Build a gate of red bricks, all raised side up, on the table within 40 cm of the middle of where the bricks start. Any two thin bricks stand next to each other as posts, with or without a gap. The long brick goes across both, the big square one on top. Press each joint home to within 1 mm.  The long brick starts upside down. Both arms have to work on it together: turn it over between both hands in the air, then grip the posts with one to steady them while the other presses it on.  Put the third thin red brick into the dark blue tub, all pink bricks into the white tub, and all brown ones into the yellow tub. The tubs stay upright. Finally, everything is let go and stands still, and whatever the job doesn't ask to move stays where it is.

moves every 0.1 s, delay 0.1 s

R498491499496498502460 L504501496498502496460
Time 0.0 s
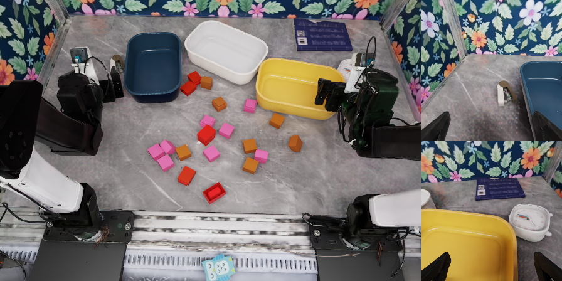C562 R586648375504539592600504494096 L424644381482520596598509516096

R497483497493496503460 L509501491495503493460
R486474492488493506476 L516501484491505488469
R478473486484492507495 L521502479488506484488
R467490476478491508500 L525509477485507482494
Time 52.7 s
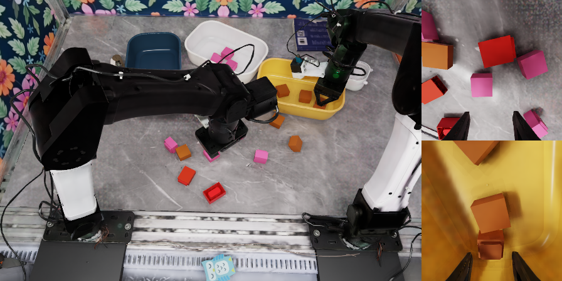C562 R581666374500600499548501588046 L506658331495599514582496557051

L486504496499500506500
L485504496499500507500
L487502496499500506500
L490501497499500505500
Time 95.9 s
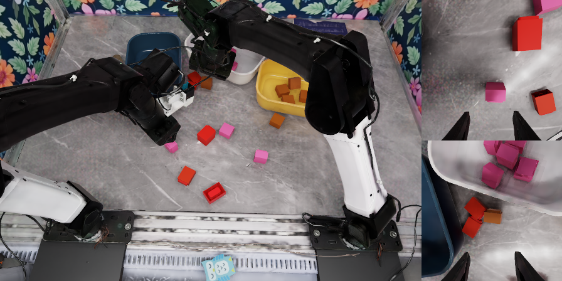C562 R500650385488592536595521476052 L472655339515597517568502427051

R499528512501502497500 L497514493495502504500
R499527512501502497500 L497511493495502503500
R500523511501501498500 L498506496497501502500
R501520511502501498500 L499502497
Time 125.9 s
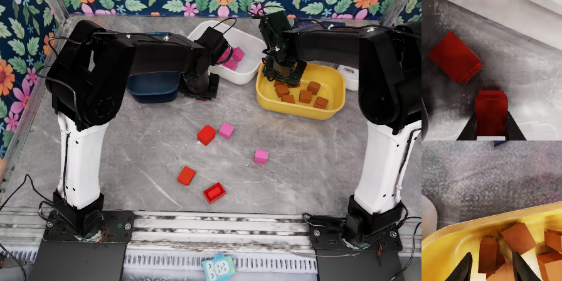C562 R556664394521588543590500457048 L494670381505594532598501481031

R491445462495496502500 L495428498
R488462453493496502500 L490434496500502501490
R486482444489495501500 L485447493498502502490
R491498455489497500500 L486469490496503504490
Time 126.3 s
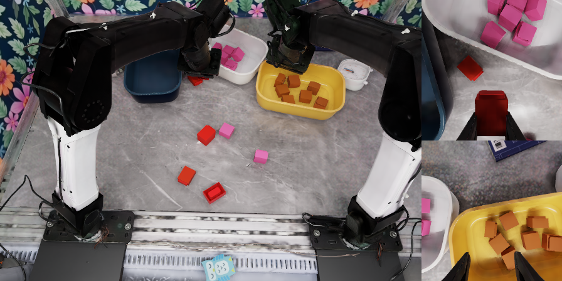C562 R553646387517588544592502461051 L495650384508593536598498482031

R493504454489498500500 L477480495496504504490
R493505452491499501500 L469485503497504503490
R490503445491498502500 L462484511499504502490
R491499457494499502500 L471482510501504501490
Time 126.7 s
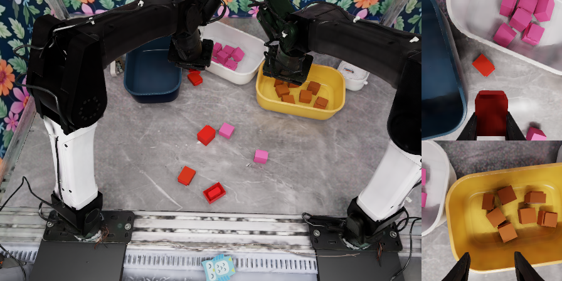C562 R549647373514592536594499465051 L486646387505595532599500483031

R491499459494499502500 L475483510502506500490
R492501456494499501500 L474484511502507500490
R490504447492498501500 L470485515502507500490
R493502457493499501500 L475485513502506500490
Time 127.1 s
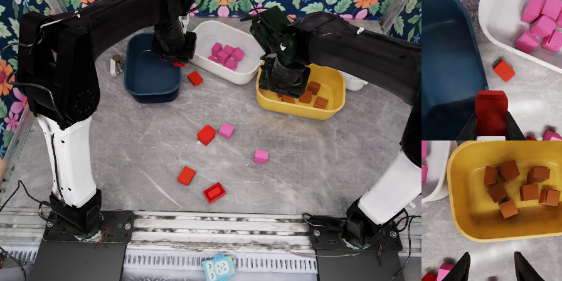C562 R545646364512594533595499468051 L478645391505595531598500482031

R494501458493500501500 L475488513502506500490
R495502455493500501500 L476495512501507501490
R492503447492499501500 L472499515500507501490
R495502456493500501500 L478500512500506501490
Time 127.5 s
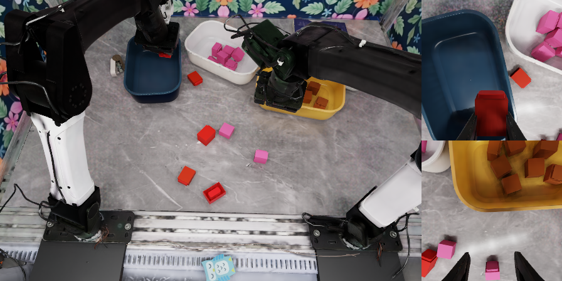C562 R541646353509595529596500472051 L469642397507594533598500481031

R496503458493501501500 L485515509500506501490
R497507455492500500500 L493531504499507501490
R495508447491499500500 L496543504499507501490
R498506458493500500500 L498536503499506501490
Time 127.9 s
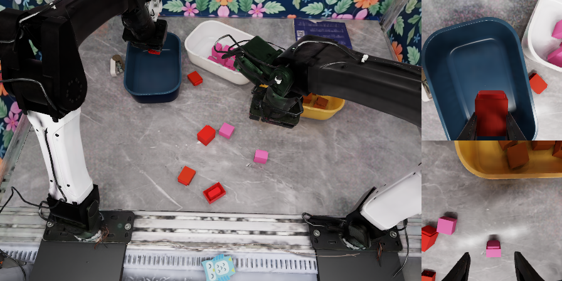C562 R536646342506597525597501475051 L462646400507594534598501479031

R500515465493501500500 L499536505500505501490
R502524470494501500500 L501533505502504500490
R500529470494500500500 L502534504501504500490
R497522477496500501500 L502531502500504500490
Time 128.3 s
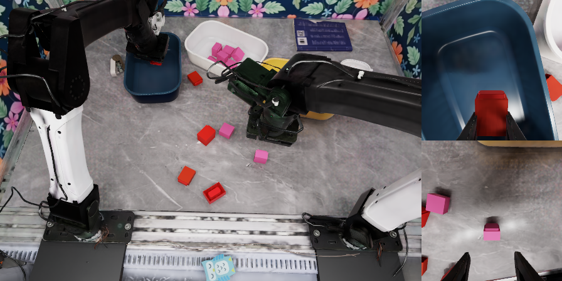C562 R535651332505598518597499477051 L461656401507594533597501477031

R497516488498501502500 L502526503501503500490
R499515495 L502522502501503500490
R502516496 L501520501
R503516496 L501519500
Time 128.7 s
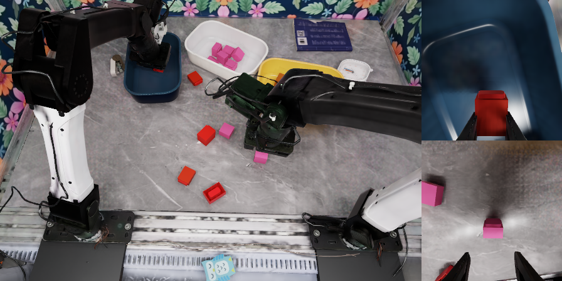C562 R534656329503598517598501478051 L461663401507594533597501476031

R503513496 L501516498
R503511495 L501515498
R504509494498501498500 L501515498
R506509493498501497500 L500517497
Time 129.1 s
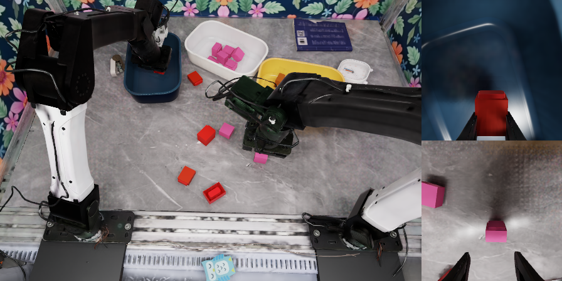C562 R533657330501598518598503478051 L462666402508594534597501476031

R506509493498501497500 L500519496
R507508493497501497500 L500517496499503501490
R506507494498502497500 L500513497
R504504496 L500510497
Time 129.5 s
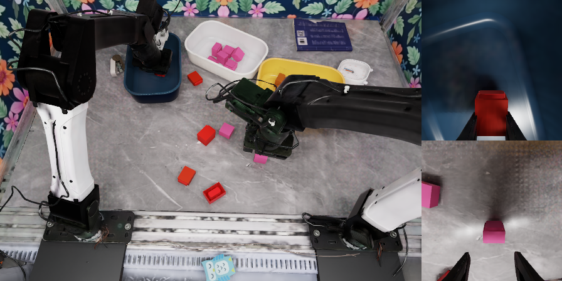C562 R533659329503599517597501477051 L462669402508594534597501476031

R503502497 L500508497499502501517
R502500498 L500509496498502501517
R501500498 L500509495498502501512
L500508496
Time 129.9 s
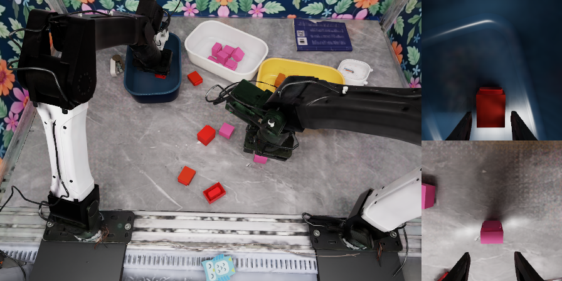C562 R534660328503599516597501476051 L462669402508594534597501476046

L500506496
L501502499
hold
hold
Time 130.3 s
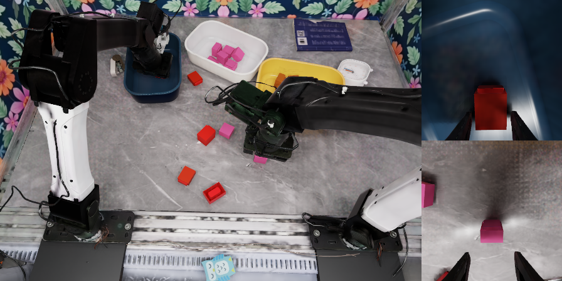C562 R534660328504599516597500476051 L461671401507594533597501474046

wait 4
R500510502
R500518503
R501523503
R499516504
R497512507
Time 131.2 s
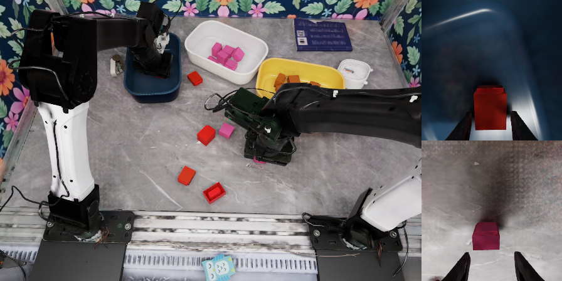C562 R535665327507599514597497476051 L461671401508594533597501474046

R496510508502499503500
R498512508
R498511506
R498509507
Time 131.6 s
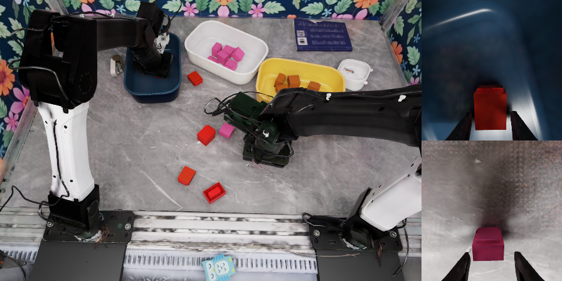C562 R535669327506599514597498477051 L461671401508594533597501474046

R499509507
R500510507
R500510506
R499507505
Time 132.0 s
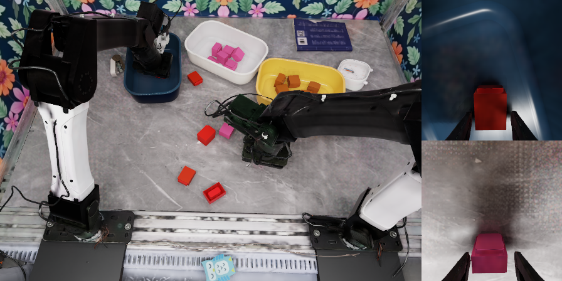C562 R535671328505599515597498477051 L461671401508594533597501474046

R499503505
R499501505
R500501504
R501501504
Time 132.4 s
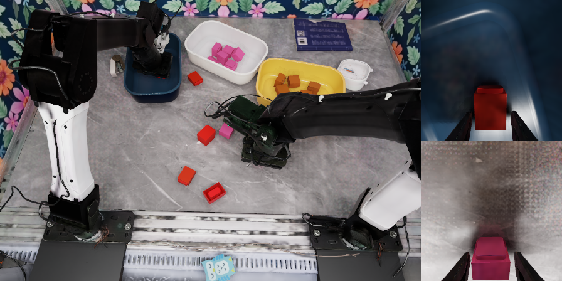C562 R534672328505599515597499477051 L461671401508594533597501474046

R501501504
R501501503500500501468
R500500502500500501468
R499500501500500500483
